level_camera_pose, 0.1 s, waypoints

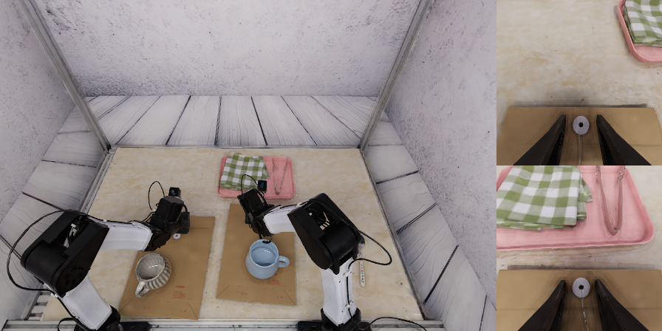R 48 858 550, 7 72 69, 100 -1 -8, 39. L -238 847 515, 5 71 71, 100 -1 -6, 40. Camera 880, 0 74 67, 100 0 0
R512715388507572569600499492039 L440712379505571571600499494040

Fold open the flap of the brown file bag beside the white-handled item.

R512715387506572569600500492040 L440715377505572569600499494040
